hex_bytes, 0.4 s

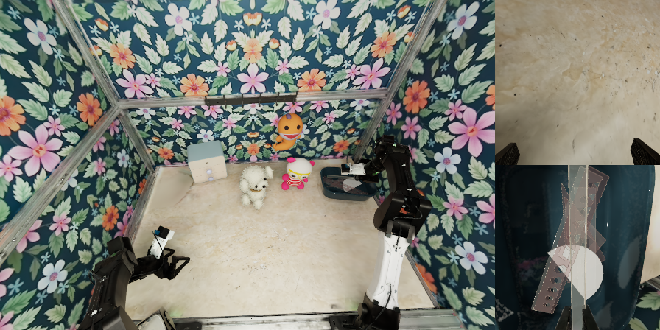R 482 716 582, -10 94 32, 13 -30 94, 9. L -267 733 252, 58 66 47, 80 -38 -46, 91. Camera 824, -2 73 69, 100 3 0

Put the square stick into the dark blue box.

7B97779897FD7FC806FFF800800800800800800012
